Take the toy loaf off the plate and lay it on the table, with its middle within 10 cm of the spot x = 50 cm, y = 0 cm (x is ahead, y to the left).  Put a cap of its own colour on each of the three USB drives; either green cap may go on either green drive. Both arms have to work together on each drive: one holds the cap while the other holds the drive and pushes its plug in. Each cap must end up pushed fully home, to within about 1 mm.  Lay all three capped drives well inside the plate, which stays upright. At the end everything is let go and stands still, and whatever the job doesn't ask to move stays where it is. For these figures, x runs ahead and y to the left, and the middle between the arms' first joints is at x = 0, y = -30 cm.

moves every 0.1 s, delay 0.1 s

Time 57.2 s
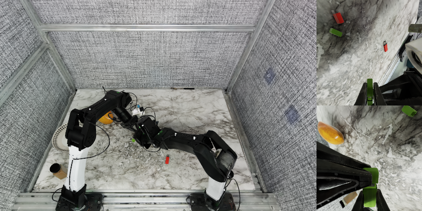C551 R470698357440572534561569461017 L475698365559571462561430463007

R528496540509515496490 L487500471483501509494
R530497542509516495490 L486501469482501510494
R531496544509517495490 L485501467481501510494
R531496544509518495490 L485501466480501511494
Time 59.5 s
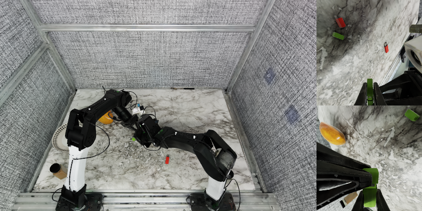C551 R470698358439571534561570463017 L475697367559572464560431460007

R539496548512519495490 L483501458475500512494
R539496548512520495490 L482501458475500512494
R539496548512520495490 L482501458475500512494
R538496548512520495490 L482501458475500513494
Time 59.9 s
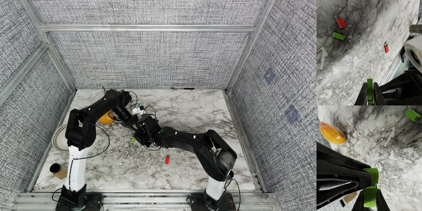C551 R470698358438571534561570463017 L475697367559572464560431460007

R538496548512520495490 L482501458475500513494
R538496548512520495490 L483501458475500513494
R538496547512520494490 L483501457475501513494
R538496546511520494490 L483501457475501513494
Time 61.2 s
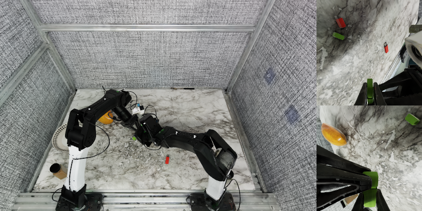C551 R470698359438570535560571464017 L475697367559572464560431460007

R538495544513522496490 L483501457475500512494
R539495544513522496490 L483501457475500512494
R539494544512522495490 L484501457475500512494
R539494543512522495490 L484500457475500512494
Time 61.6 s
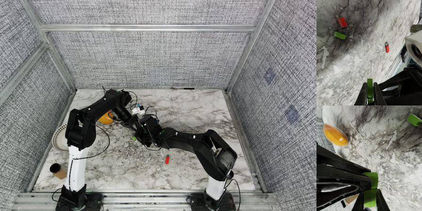C551 R470698360437569536559573465017 L474697367558573464561432460007

R539494543511522495490 L484500457475500511494
R539494543511522495490 L484500458476501511494
R539494542511522495490 L484500458476501511494
R539494542511522494490 L484500458476501511494
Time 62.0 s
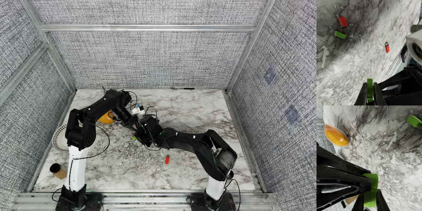C551 R470698360437568537559573465017 L474697367558573464561432461007

R538494542511521495490 L485500458476501511494
R538494541510521495490 L485500458476501511494
R538494541510521495490 L485500458476501511494
R538494541510521495490 L485500458476501511494
R529495529508517496490 L488501466481500508494
R520496516505512497490 L492501474485500505494
R516497512504510498490 L494501477487500504494
R510498503502506499490 L498500485492500501494
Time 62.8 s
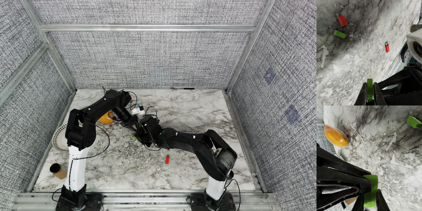C551 R470698360437568537559573465017 L474698367558573464562431461007

R504499493499501500490 L502500494496499498494
R505498494 L502499494496499498494
R505498496 L502498495497499499494
R511491493500502501517 L502498495497499499494
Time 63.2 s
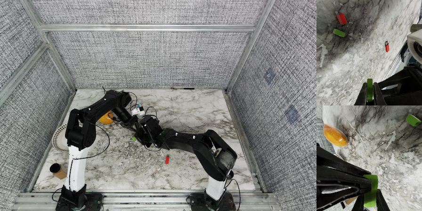C551 R470699360437569537559573465017 L474698366558572463562431462007

R518485489500502501517 L502498495497499499494
R529486482498500496515 L502498495497499499494
R536490477496497490500 L502497497
R540504473493494484500 L487497500501499503494
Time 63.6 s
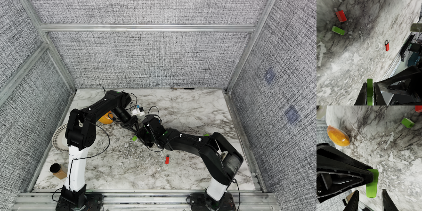C551 R474694358437568538559573466033 L474698365558572462562431463007

R541518469490492479500 L472497503505500507494
R533521472490492481500 L471497503506500508494
R530518473490492482500 L461498507509500511494
R527512476492492484500 L455500509510501513494
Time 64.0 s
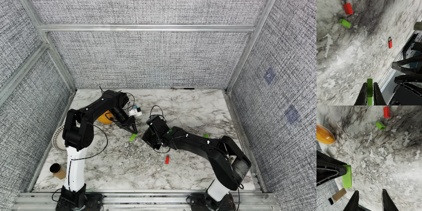C551 R484697353448580531572561465033 L469698365555575463565434463007

R528509478492492484500 L450502508511502516494
R523506481494494488500 L460502507509502513494
R524507481493494487500 L459502506509502513494
R525508480493494486500 L457502507510503514494
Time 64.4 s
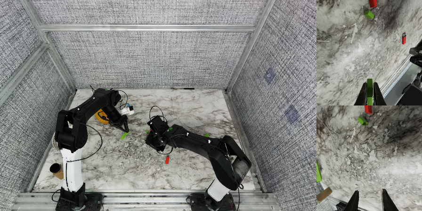C551 R489700349457587523581549467033 L457697367546583470572445458007

R528508479493493485500 L450503508511502516494
R524507482494495488500 L459501509509502513494
R525510480493495486500 L459501510510502514494
R527510480492494485500 L457502511511503515494
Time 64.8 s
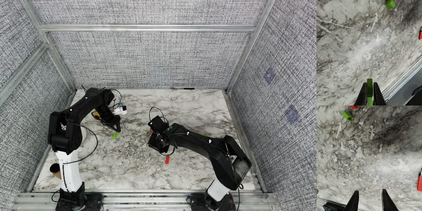C551 R494702346464592518587539470033 L446697367537589475577455455007

R529511478492493483500 L450502511512503516494
R524510481493495486500 L459501512511502513494
R527512479492495485500 L458501514511502514494
R528512478491494484500 L456502514512503515494
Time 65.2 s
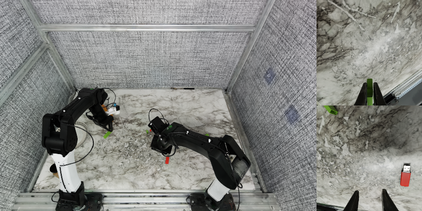C551 R500704343475596512593527474033 L434697368525595481582469452007

R531513477491493482500 L449502514512502517494
R525510480492495486500 L458501513511502514494
R525509480492495486500 L457499515512502514494
R525508479492495486500 L456500515512503515494
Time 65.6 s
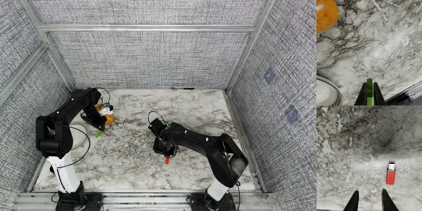C551 R505707340485599508596516478033 L423698369515598487584481450007

R528510477491494484500 L449500516513502517494
R524507480493496487500 L457499515511501514494
R519504483494498490500 L457499516512502515494
R514502486495499493500 L455500517512502516494
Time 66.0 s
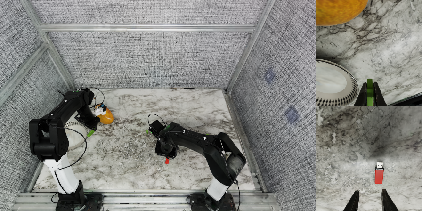C551 R510709338495600503598505482033 L411698371503600495585495448007

R512502486495499494500 L448501517513502518494
R511502486495499495500 L457499517512501515494
R511502487495500495500 L456500518512502515494
R509502488495500495500 L454501519513502516494
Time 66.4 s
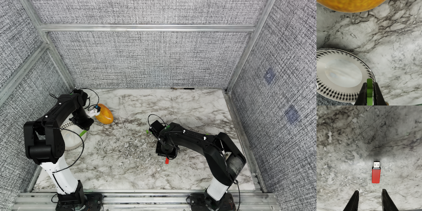C551 R511709337497600502598503482033 L399700372492600502584508447007

R507501490497500497500 L447503519514501518494
R504501493498500498500 L456500517512501516494
R503501497 L457500519513501516494
R502501498 L459499521513502516494
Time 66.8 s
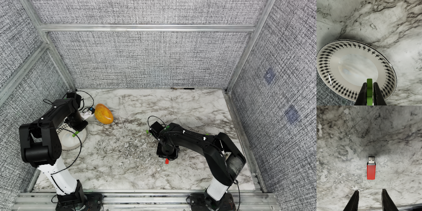C551 R512709335500600499599499483033 L388703373481598509582520447007

R502501499 L457501519513501516494
L459499519512500515494
L466496518511500513494
L471494518511500512494
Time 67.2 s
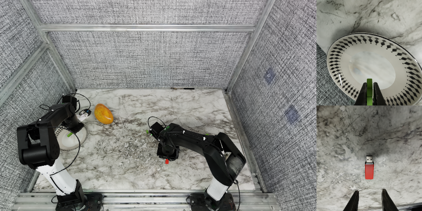C551 R513710334501600499599498483033 L380706374473595515579531447007

L474494516510500511494
L476494514509500510494
L477494514508499510494
L477493514508499509494
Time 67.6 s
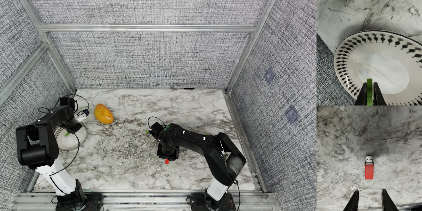C551 R513710334501600499599498483033 L375707376468593519577537448007

L478493513508499509494
L478495511508499509494
R499499501 L481495510507499508494
R499499501 L484493510506499507494
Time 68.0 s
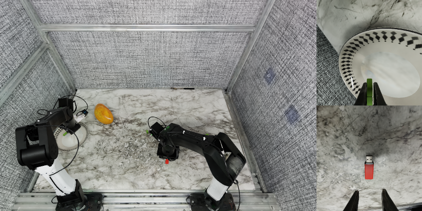C551 R513710334501600499599498483033 L372708376465591522575541448007

L486490511506498506494
L487490510506498506494
L487490510506498506494
L487490510506498505494
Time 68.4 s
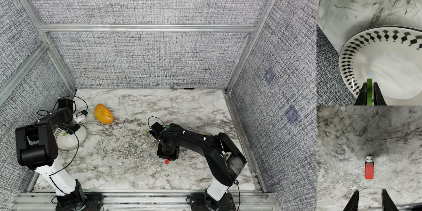C551 R513710334501600499599499483033 L372708377464590523574543448007

L489492508505498504494
L492493506503499503494
L496495505502499502494
L499496503
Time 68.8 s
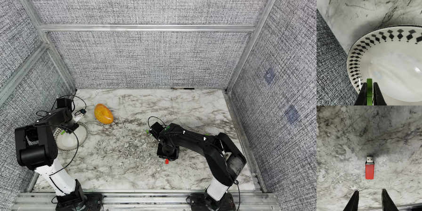C551 R513710334501600499599499483033 L369707378460588525573547451007

L500497503
L500497503
L500498503
L501498502
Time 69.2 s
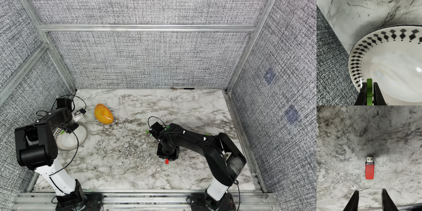C551 R513710334501600499599499483033 L368706379460588525573548451007

hold
hold
hold
R500506501 L501509500
R500513502 L501518500
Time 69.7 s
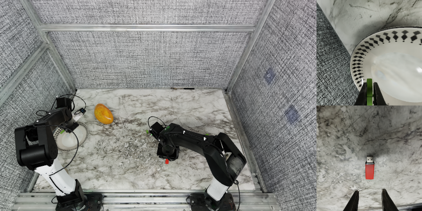C551 R513710334501600499599499483033 L368706379459588526573548452007

R501522503 L501527500
R501530504 L502536497
R500531504 L502540494497500499494
R500528504 L502539494496500499494
